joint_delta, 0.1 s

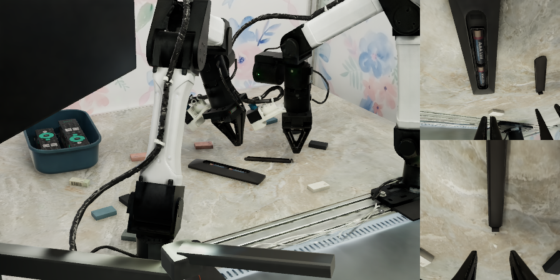R joints 31 98 64 -59 0 -24, 239 -161 48, -6 -3 -100, 82 -57 -3, 35. L joints -42 117 97 -69 20 -76, 249 -4 88, -24 -25 -94, 55 -83 9, 0. Camera -829 658 639, 80 -44 -40, -48 -88 1

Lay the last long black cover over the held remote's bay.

R515523530535505515499 L500503500499500500500
